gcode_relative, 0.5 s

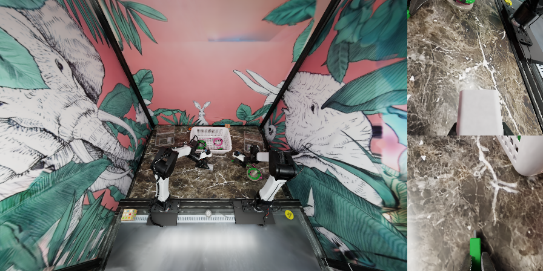R 325 -214 15, 24 69 -69, 95 -33 0, 8. L 248 19 88, -35 -80 -48, -89 12 45, 35. Camera -119 63 900, 63 -1 -77, 0 -100 2

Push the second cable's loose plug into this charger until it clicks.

T1 G91 G1 X-15.4 Y1.0 Z16.4 A3.6 B2.2 C1.8 S0.0
T2 G91 G1 X10.2 Y-70.2 Z-9.7 A3.6 B-5.8 C-2.8 S18.0
